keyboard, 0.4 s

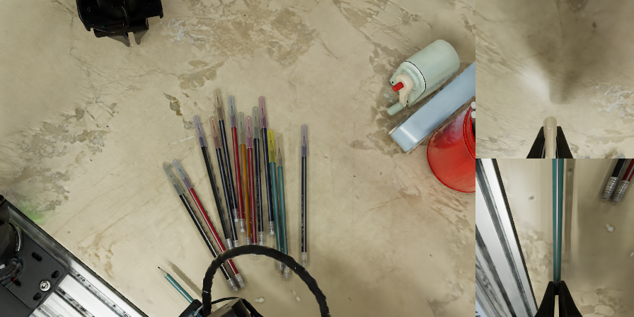R 26 708 -98, -4 100 6, 69 -2 72, 6. L -149 717 351, 0 99 -13, 98 3 22, 9. Camera 756, 0 97 23, 100 0 0

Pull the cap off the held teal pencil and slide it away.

R> f24 s1 x6 L> a2 f24 x9
